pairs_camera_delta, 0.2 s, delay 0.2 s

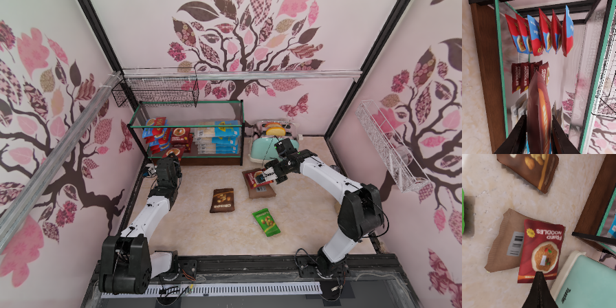R 165 105 874, -43 38 82, -42 -89 19, 0. L -266 18 846, -19 -54 82, -4 -83 -56, 27. Camera 883, -1 -64 -77

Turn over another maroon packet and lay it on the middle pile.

R: position x=+0 y=+0 z=+0 rotation rx=-0.1 ry=+0.0 rz=+0.0 | L: position x=-5 y=-21 z=-4 rotation rx=+2.5 ry=+1.1 rz=+0.4 grip=-3
